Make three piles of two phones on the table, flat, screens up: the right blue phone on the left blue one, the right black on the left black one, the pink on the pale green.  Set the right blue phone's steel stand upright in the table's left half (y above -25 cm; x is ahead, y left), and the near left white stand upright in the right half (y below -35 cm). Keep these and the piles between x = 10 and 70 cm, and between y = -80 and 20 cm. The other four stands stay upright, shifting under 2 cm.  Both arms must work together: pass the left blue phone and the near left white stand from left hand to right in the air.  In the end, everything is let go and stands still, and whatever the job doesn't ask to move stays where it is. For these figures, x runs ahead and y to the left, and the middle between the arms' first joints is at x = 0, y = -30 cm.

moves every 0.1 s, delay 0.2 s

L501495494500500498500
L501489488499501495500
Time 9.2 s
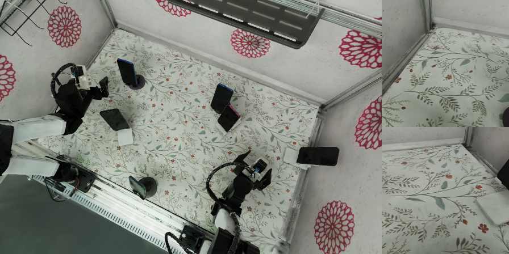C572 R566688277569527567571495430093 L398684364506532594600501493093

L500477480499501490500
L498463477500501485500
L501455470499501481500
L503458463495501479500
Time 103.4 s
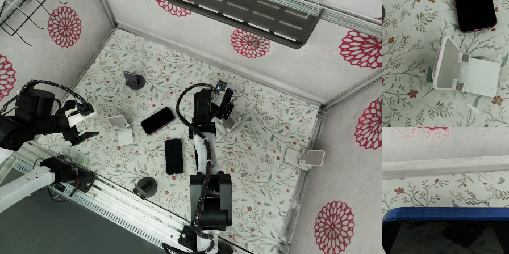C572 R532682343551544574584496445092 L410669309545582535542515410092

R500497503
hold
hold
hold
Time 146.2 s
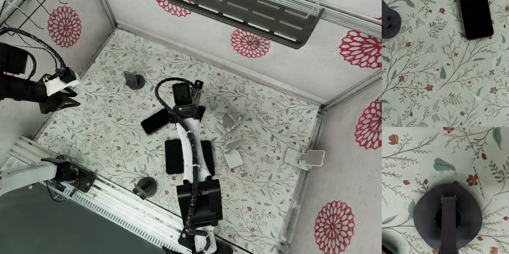C572 R499687329514588546593504464058 L405648320546586521540502408031

R466461488515496499490
R468462486514496499490
R467463485513496499490
R468464484513496499490
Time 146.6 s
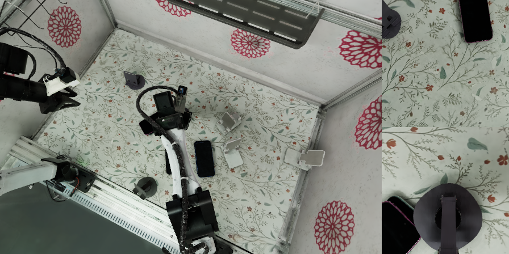C572 R485685321512586550596503473058 L405648320546586521540502408031

R468466483511496499490
R469467482510496499490
R470469481509497499490
R472472477507497499490
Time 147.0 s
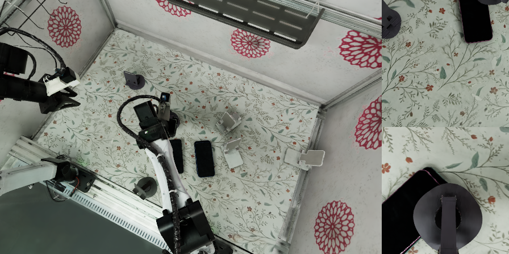C572 R472682314508584553598501483058 L405648320546586521540502408031

R473474475505497499490
R473475474504497498490
R473476475503497498490
R471475477503497499490
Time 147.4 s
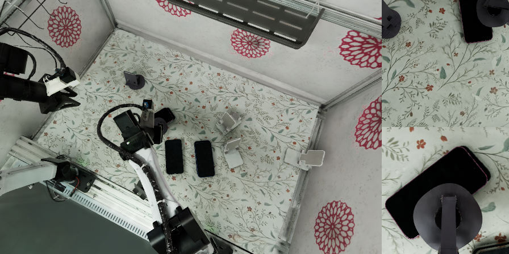C572 R461682307506585552599499490058 L405648320546586521540502408031

R469475480503497500490
R468480483503497501490
R468488483501497500490
R468497483498497499490
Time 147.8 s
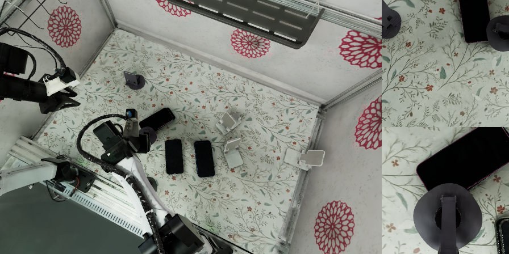C572 R449680297503587550600497498058 L405648320546586521540502408031

R470506485497497499490
R474510488498497500490
R478510491498497501490
R481507494499498502490
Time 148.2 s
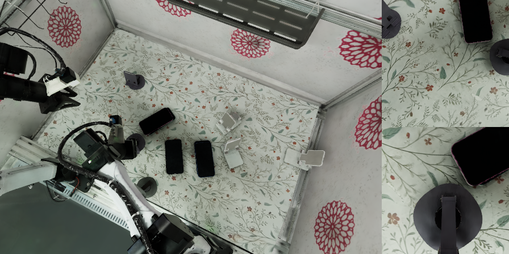C572 R438682291502589546600495505058 L405648320546586521540502408031

R486500499501499503490
R490499501502500504490
R493499504503500504490
R494501505504501504490
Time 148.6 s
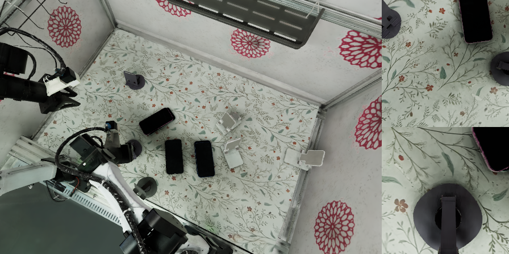C572 R434688288502591541599494509058 L405648320546586521540502408031

R495504504504501503490
R496506503503501502490
R496505504503501503490
R496505504503501503490
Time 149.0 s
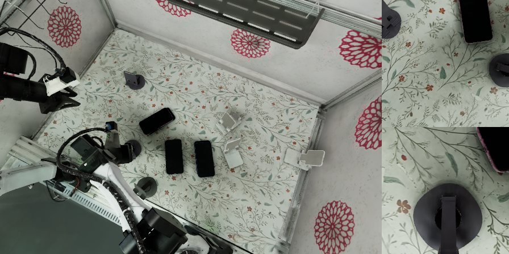C572 R434690288501591542599495509058 L405648320546586521540502408031

R496505503503501503490
R497503502503501502490
R499503501
R500503500
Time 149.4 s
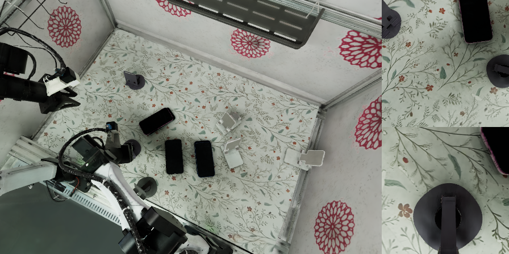C572 R433691289499590543600497508058 L405648320546586521540502408031

R501502499
R501502499
R501502499
R501502498
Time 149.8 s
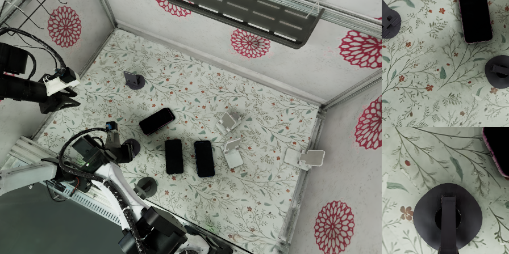C572 R432691289498590544600498508058 L405648320546586521540502408031

R502502498
R502502498
R502502498
R501501499499500500536
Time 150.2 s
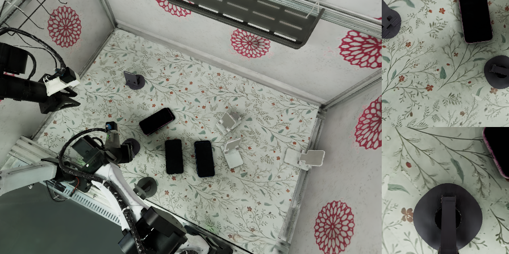C572 R432691289499589545600498508058 L405648320546586521540502408031

R500501499499500500536
R500500500500500500525
hold
R499491497
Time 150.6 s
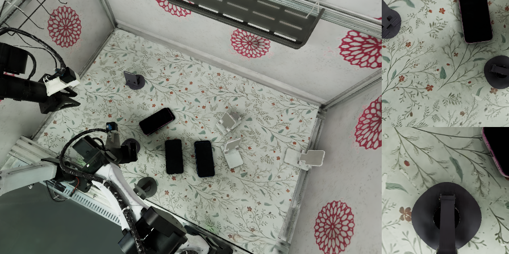C572 R432692289499590545600497508092 L405648320546586521540502408031

R499484494
R500475491
R501466489
R501454489
R501444487503501503500
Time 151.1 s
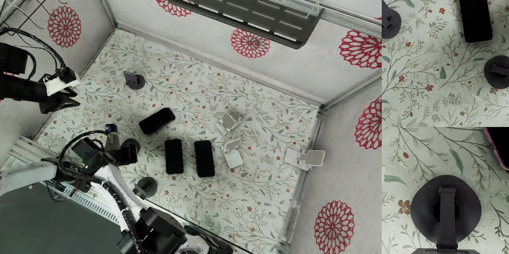C572 R432692287500590543600495509092 L405648320546586521540502408031

R502434482503501503500
R504431478503501503500
R507437478503501502500
R511445479
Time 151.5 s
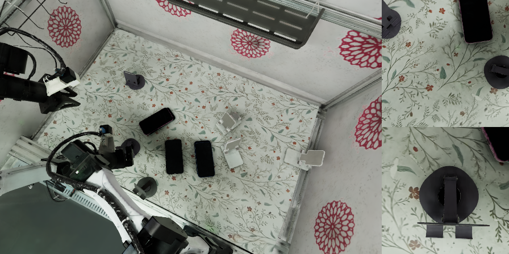C572 R431679282499590543599497510092 L405648320546586521540502408031

R512461487502502499500
R511472493502503499500
R509479498502503500500
R507481499502502501500
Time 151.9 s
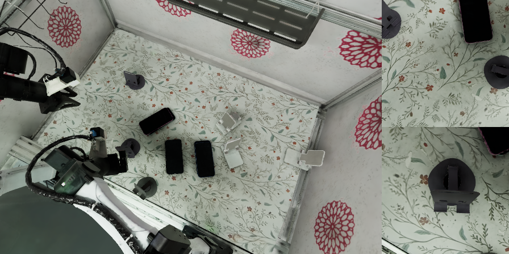C572 R431671277498590543599497510092 L405648320546586521540502408031

R505480501503501501500
R504480502504501502500
R503482502504501502500
R503487501503501501500
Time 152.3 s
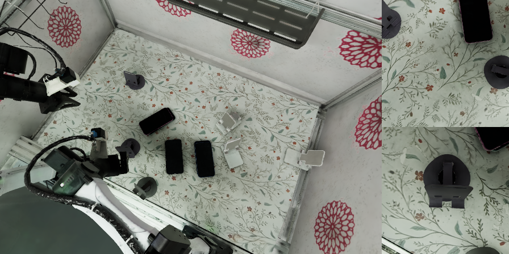C572 R432669276500591542600496509092 L405648320546586521540502408031

R502492501
R501497501
hold
hold
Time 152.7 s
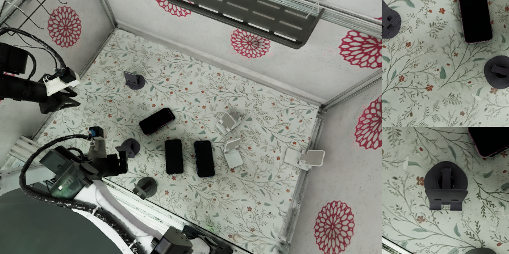C572 R433665277499589545600497508092 L405648320546586521540502408031

hold
hold
hold
hold
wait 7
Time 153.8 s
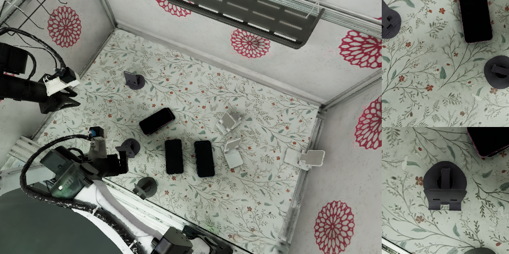C572 R433666277500589545600496508092 L405648320546586521540502408031

done
